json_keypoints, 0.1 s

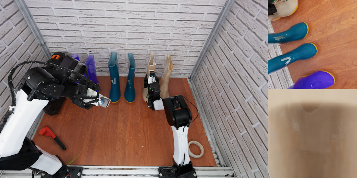R 593 -184 175, 100 2 6, 2 -100 9, 53. L 240 103 385, 40 -40 -82, -77 34 -54, 60. Camera -111 -42 868, 64 -3 -77, 0 -100 4
{"right": {"points": [473.0, -187.1, 167.0, 592.1, -147.9, 171.4, 593.4, -220.7, 177.8]}, "left": {"points": [192.0, 151.7, 483.3, 209.9, 116.6, 363.2, 270.9, 89.5, 406.5]}}

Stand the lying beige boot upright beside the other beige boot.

{"right": {"points": [475.3, -189.8, 161.1, 594.9, -172.7, 168.5, 595.0, -205.4, 170.5]}, "left": {"points": [192.1, 151.6, 483.4, 209.6, 116.8, 363.0, 271.2, 89.4, 406.7]}}
